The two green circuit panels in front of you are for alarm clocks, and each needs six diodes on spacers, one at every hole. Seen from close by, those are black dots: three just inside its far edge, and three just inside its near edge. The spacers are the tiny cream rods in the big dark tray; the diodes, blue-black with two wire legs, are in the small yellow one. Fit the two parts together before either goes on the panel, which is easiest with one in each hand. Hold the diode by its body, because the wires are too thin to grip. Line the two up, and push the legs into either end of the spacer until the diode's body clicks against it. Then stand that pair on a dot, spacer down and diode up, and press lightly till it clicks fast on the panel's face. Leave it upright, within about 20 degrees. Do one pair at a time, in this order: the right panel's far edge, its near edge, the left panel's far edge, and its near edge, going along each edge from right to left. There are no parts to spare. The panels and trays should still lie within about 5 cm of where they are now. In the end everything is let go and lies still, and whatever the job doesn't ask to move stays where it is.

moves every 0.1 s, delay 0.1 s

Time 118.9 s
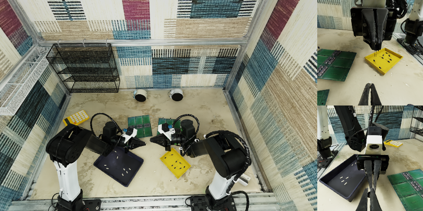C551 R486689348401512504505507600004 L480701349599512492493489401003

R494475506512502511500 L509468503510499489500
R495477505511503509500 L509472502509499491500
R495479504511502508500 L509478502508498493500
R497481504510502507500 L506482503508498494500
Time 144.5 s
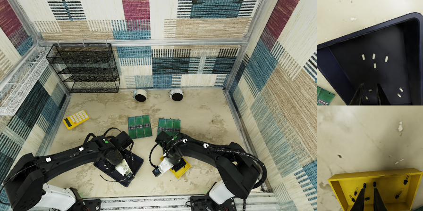C551 R514715324499600502442498582013 L452708324508599508425511435019

R497497504503500502500
R498497502
hold
hold
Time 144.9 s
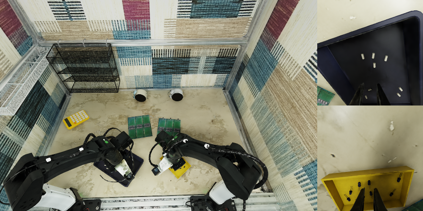C551 R513714326497600505442494581013 L452708324508599508425511435019

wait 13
R501506499498498498500 L499509499497498502500
R502509499498497497500 L498516498495496504500
R502510499497497497500 L498517498495496505500
R502513499497497497500 L499520499495496505500
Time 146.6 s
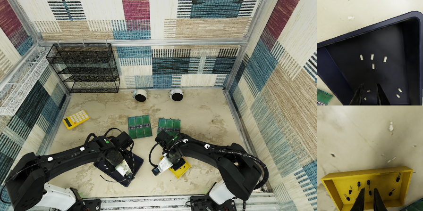C551 R513714326497600504441495581013 L452711323505600505426507433019

R501513499497498497500 L500517501496497504500
R501513500497499497500 L501516502497498503500
R502513499497499497500 L501515502497499503500
R502512499497499497500 L502514503498499502500
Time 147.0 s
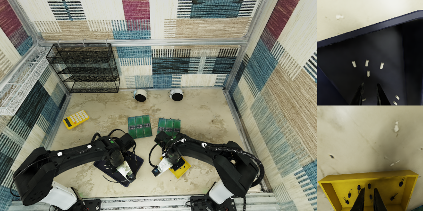C551 R513716326499600503440497580013 L451715322501600501427501432019

R501509499498500498500 L502511503
R501510500498500497500 L502511503
R501511500498500497500 L502511503499499501500
R501511500497500497500 L502512503
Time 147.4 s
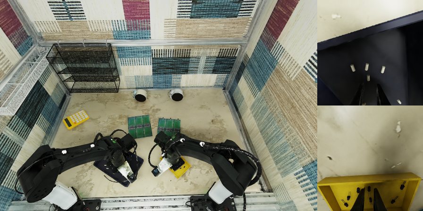C551 R513718326500600502440499580013 L451717322500600501427500432019

R501509500 L502510503
R501506500 L502507503
R501505500 L502505503
R501505500 L502505502
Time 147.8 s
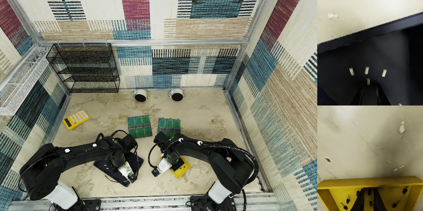C551 R513719326501600501440499580013 L451718322499600500427499432019

R501505501 L501505502
R501504500 L501505502
R500502501 L501504502
L501502501
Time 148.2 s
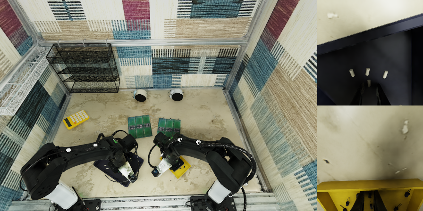C551 R513720325502600500440501580013 L452719323498600499427498432019

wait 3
R500501500 L500501500
R500503499499500499500 L500502499499500501500
R501503499499500499495 L499502499499500501495
R501502499499500499495 L499502499499500500495
